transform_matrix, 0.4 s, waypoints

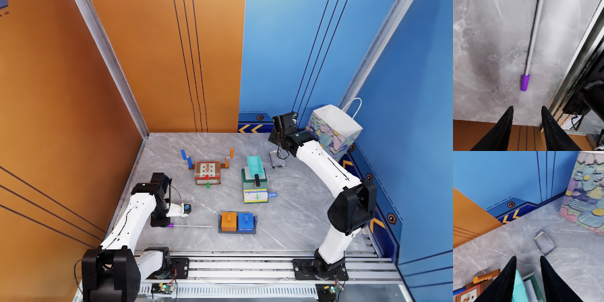R 483 -180 262, 76 -12 -64, -34 -91 -23, 36. L 161 315 95, -1 6 -100, -98 -18 0, 42. Camera -124 54 879, 64 1 -76, 1 -100 0
right matrix: 0.556 -0.342 0.758 0.483 -0.392 -0.912 -0.124 -0.180 0.733 -0.228 -0.641 0.262; gripper: 0.036
left matrix: 0.175 -0.984 -0.009 0.161 -0.982 -0.176 0.062 0.315 -0.063 -0.002 -0.998 0.095; gripper: 0.042

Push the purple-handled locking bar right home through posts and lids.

right matrix: 0.556 -0.343 0.758 0.483 -0.392 -0.911 -0.125 -0.180 0.733 -0.228 -0.641 0.262
left matrix: -0.019 -1.000 0.010 0.168 -0.999 0.020 0.033 0.323 -0.033 -0.010 -0.999 0.075; gripper: 0.043
